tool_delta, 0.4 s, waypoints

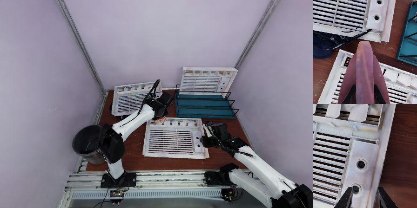R 299 778 330, -19 86 48, 98 13 17, 35. L 3 665 468, -1 85 53, 96 -14 25, 19. Camera 861, -1 78 63, 100 1 0

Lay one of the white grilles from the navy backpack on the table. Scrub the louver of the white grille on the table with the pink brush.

R544484494502500474501 L515415508531511482481
